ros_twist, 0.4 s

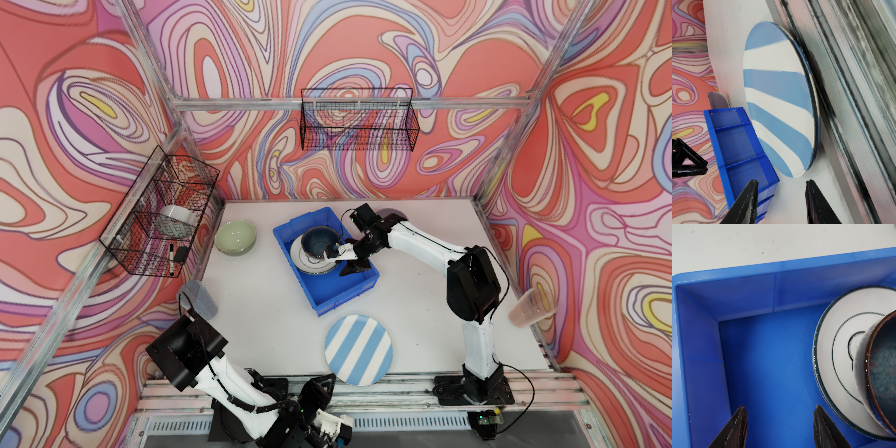R 324 51 130, -9 61 -78, 96 26 9, 39. L 16 87 68, 66 -55 -51, -38 34 -86, 32. Camera -128 66 890, 64 0 -77, -1 -100 -1

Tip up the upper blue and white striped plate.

right_twist: {linear: {x: -0.112, y: -0.084, z: 0.017}, angular: {x: -0.30, y: -0.19, z: 0.30}}
right_gripper: {position: 0.000}
left_twist: {linear: {x: 0.000, y: 0.000, z: 0.000}, angular: {x: 0.00, y: 0.00, z: 0.00}}
left_gripper: {position: 0.032}
